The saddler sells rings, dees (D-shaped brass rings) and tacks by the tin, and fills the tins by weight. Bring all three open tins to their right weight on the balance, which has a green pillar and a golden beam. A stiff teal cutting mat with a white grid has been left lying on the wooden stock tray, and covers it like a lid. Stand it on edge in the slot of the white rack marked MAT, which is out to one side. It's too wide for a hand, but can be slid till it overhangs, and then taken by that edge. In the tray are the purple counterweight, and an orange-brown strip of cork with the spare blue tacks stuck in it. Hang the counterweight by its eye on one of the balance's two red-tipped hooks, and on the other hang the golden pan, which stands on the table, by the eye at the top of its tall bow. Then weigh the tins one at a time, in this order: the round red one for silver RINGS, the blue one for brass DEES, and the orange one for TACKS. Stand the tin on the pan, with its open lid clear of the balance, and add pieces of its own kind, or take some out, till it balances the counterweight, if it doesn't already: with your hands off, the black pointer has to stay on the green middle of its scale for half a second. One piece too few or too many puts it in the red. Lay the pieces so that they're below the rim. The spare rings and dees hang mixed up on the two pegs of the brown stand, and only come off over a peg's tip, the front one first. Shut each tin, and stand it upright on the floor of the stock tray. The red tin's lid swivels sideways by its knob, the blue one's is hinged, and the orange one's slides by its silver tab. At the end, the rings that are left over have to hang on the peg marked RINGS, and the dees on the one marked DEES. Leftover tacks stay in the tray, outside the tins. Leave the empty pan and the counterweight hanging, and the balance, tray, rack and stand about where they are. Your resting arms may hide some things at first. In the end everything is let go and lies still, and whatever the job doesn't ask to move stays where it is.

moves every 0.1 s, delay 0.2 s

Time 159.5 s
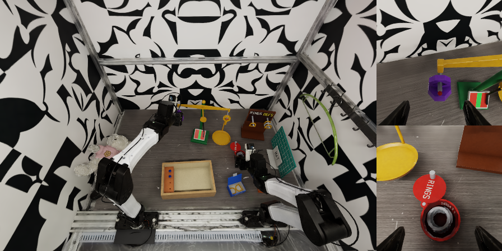C552 R582710366496557582600499506085 L485663405520552583597499477064

hold
R501509504
R501516509
R500514508
R499508510
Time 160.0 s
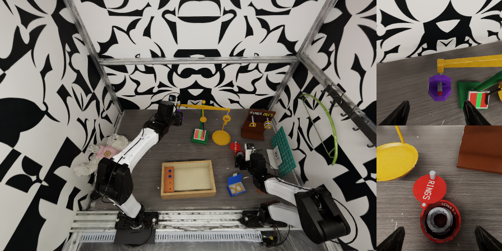C552 R582714367497559581600499505085 L485662405520552583597499477064

R498501512506500501500
R498504512505500501500
R499502509504500501500
R499498509504500501500
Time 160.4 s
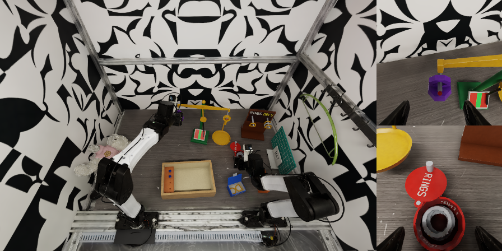C552 R582720369497560580600498505085 L485662405520552583597499477064

R499498508504500501500
R498502507
R498503506
R499502506
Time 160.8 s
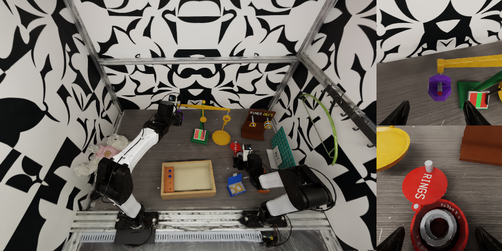C552 R582720370496558581600499505085 L485662405520552583597499477064

R499501507
R499499506
R499498505
R499495504
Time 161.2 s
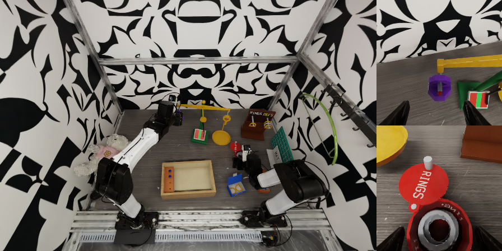C552 R582723371496558581600499505085 L485662405520552583597499477064

R499496504
R499497503
R499497503
R499498503
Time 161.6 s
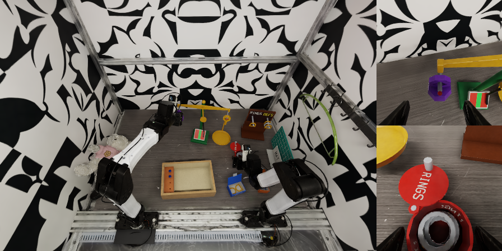C552 R582722371496557582600499505085 L485662405520552583597499477064

R499498503
R499498503
R499498502
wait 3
R500500500500500500471
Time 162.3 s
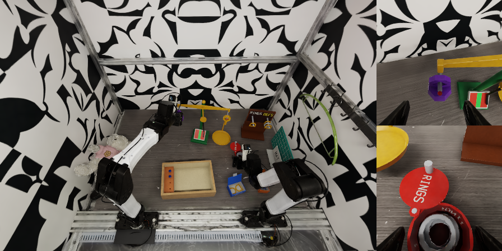C552 R582722372496557582600499505085 L485662405520552583597499477064

R500500500500500500471
R500500500500500500485
R500500500500500500491
R500500500500500500491
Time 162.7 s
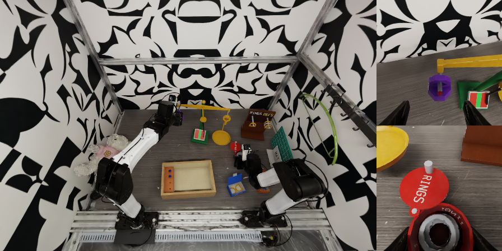C552 R582721372496557582600499505066 L485662405520552583597499477064

R500500500500500500491
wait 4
R504496505
R509492511
R511485514
R511478514
R506471510
R502465509503498500490
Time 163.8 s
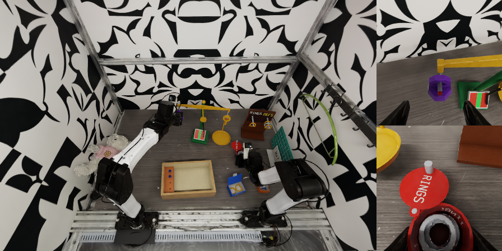C552 R585720374498559580600499504066 L485662405520552583597499477064

R490459507505496501490
R480456504507494501490
R468459503508492501490
R460463503508490501490
